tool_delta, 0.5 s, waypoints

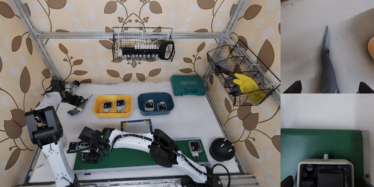R -258 804 268, -52 85 -3, -7 0 100, 83. L -397 777 613, 25 79 55, 92 -1 -40, 75. Camera 867, 1 76 65, 100 -2 0

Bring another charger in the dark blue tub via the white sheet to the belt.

R520501455497508499502 L500500500500500500501
